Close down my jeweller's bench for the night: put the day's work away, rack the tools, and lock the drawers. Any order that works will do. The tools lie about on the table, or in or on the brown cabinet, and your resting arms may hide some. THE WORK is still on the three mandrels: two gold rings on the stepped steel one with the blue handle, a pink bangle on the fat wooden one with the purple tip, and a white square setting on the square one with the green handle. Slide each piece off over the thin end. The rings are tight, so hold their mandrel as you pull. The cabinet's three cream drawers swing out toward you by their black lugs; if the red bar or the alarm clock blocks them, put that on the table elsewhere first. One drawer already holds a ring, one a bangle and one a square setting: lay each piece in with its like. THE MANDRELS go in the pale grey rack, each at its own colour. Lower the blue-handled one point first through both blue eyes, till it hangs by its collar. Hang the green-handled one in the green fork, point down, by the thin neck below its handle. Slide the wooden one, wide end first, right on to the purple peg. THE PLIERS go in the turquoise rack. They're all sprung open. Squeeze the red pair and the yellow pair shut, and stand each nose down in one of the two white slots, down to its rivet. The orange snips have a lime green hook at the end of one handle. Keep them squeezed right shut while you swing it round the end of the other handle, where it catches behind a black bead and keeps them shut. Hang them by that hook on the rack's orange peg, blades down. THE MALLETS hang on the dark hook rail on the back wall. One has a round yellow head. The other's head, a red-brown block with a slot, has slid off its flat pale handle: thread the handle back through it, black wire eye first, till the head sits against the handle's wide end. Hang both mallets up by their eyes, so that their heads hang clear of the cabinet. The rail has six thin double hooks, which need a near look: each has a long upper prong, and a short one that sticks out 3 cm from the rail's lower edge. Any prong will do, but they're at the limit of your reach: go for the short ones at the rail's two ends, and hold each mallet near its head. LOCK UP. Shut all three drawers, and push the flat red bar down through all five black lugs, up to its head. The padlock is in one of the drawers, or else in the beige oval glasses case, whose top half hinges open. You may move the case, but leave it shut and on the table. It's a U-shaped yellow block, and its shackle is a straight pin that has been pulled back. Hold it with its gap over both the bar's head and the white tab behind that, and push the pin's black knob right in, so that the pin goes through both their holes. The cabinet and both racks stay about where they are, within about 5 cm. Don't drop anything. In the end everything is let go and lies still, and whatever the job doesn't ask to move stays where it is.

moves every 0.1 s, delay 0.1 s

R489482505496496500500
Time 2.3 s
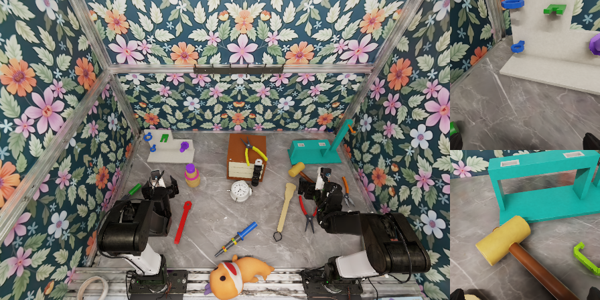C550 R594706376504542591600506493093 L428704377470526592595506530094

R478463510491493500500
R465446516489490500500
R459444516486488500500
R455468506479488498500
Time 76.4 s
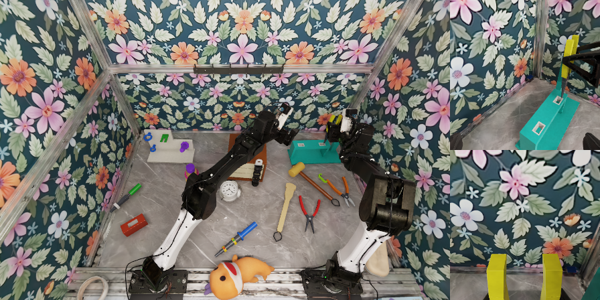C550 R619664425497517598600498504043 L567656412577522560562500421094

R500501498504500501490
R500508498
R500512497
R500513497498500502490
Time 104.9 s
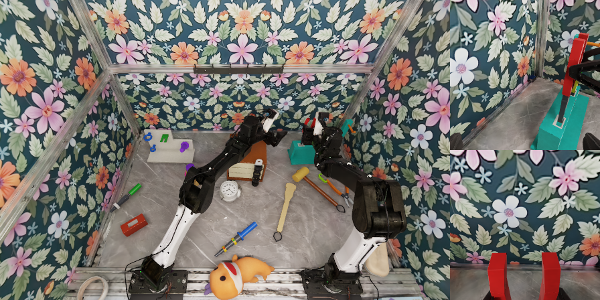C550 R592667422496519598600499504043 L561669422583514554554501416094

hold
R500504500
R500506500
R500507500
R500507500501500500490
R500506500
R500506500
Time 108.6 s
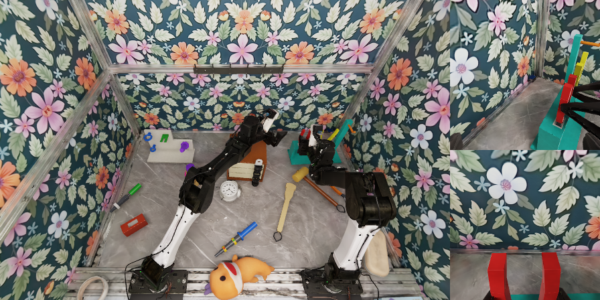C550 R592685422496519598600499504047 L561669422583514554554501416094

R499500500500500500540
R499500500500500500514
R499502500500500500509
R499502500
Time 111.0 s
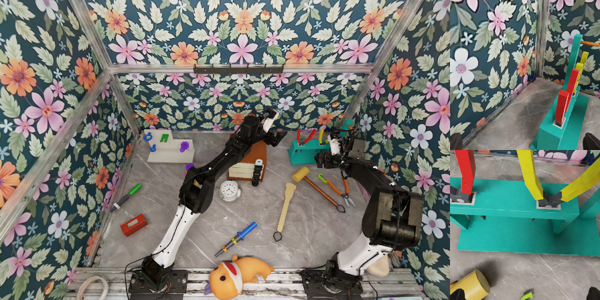C550 R615695397497575566599495510092 L561669422583514554554501416094

R518522466469496499500
R519519466469496498500
R521517466469496498500
R522516465469497498500
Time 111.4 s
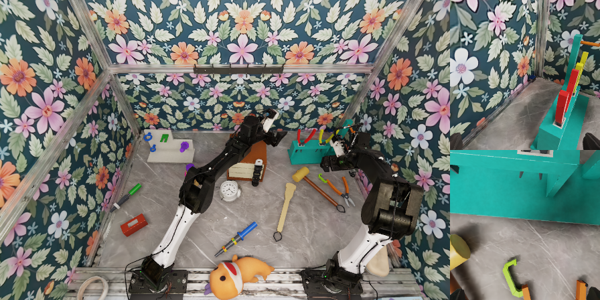C550 R622702392497590544599496515092 L561669422583514554554501416094

R514511469476497499500
R511509468477498499500
R510506470479498499500
R512504474480498499500
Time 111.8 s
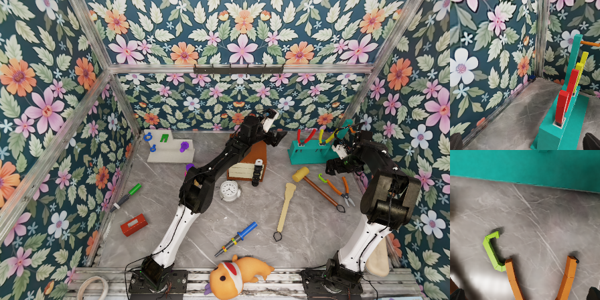C550 R627706387498597525598497517092 L561669422583514554554501416094

R510503477484499499500
R507502477485499500500
R506500479486499500500
R506499482487499500500
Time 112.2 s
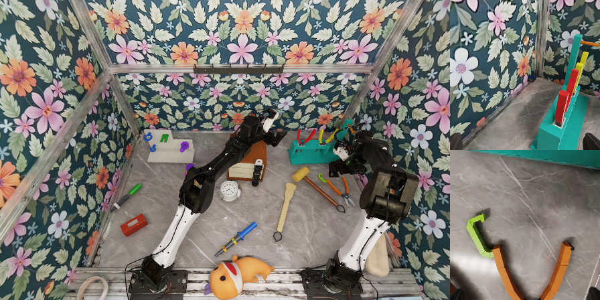C550 R630708384500599514598497519092 L561669422583514554554501416094

R507499482487499500500
R506500480487499500500
R506499481487499500500
R505498481489500501500
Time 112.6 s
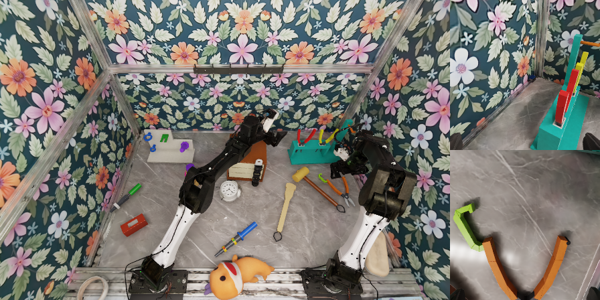C550 R633710382501600507598497520092 L561669422583514554554501416094

R503497484491500501500
R501496485493500501500
R499495487494500501500
R499494489494500502500
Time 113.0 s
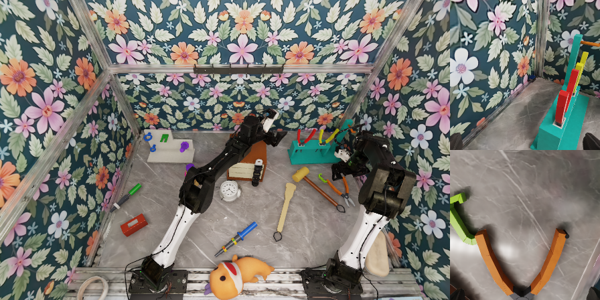C550 R634710381502600503598497520092 L561669422583514554554501416094

R499494489495500502500
R499494489495500502500
R498496489495500501500
R498497491496500501500
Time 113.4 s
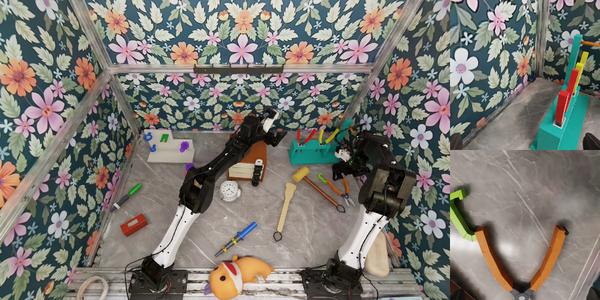C550 R634710379501600501598499520092 L561669422583514554554501416094

R498498494
R499499497
hold
hold
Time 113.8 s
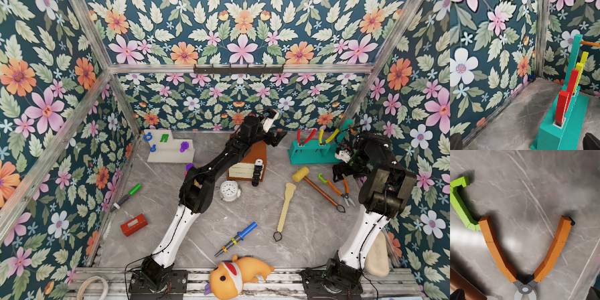C550 R633709378500600498598500520092 L561669422583514554554501416094

hold
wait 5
R501512498
R502523495
R502525493
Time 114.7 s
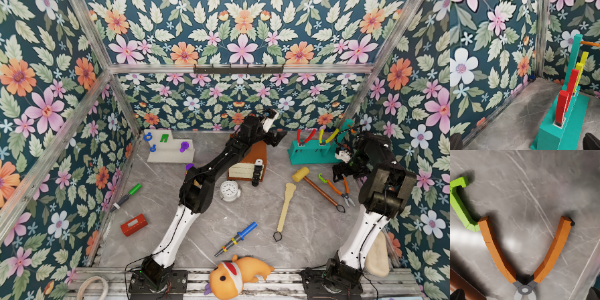C550 R633712377500600498598500520092 L561669422583514554554501416094

R502523495
R503518501
R503517501
R502515500
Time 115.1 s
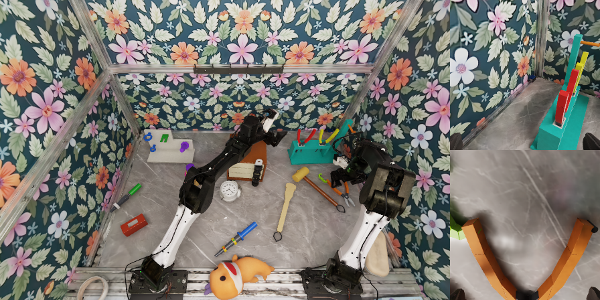C550 R634719375500600497598501520092 L561669422583514554554501416094

R502511500
R501509502
R499508504
R498510505
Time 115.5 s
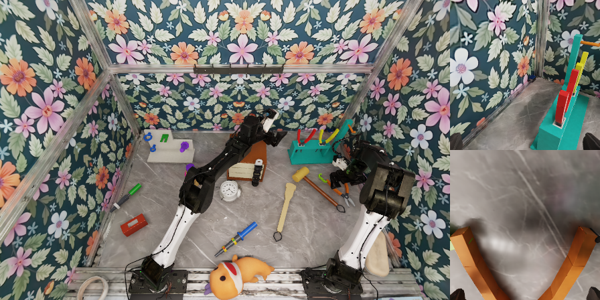C550 R634721376501600499598499520092 L561669422583514554554501416094

R497512505
R496514506
R497512506
R497508506
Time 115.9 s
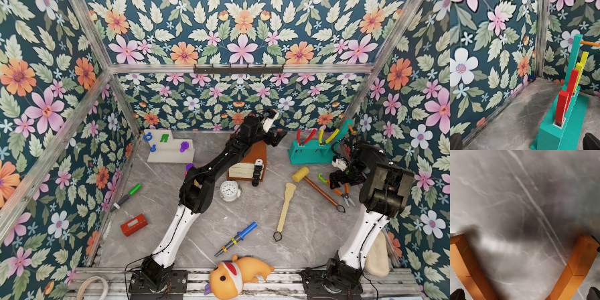C550 R634723376500600498598500520092 L561669422583514554554501416094

R497504506
R497503506
R497503506
R497504504
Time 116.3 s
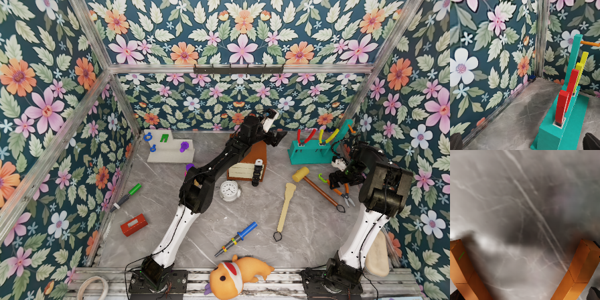C550 R634723377501600499598500520092 L561669422583514554554501416094

R498503502
hold
hold
hold
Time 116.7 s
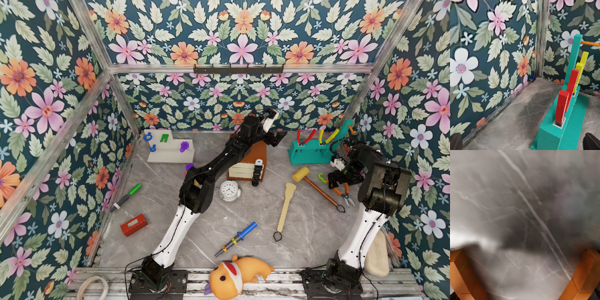C550 R634724378501600499598500520092 L561669422583514554554501416094

R500500500500500500460
R500500500500500500460
R500500500500500500460
R500500499500500500460
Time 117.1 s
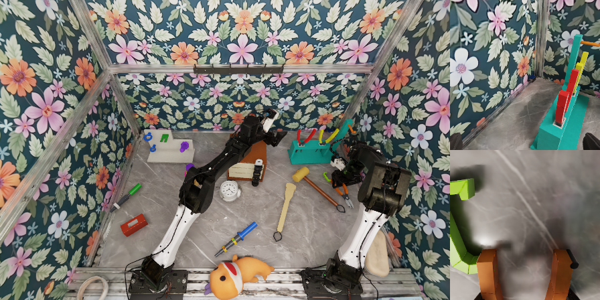C550 R634724378501600499598499520046 L561669422583514554554501416094

R500500499499500500460
R500500499499500500460
R500500499500500500460
R500500499500500500460
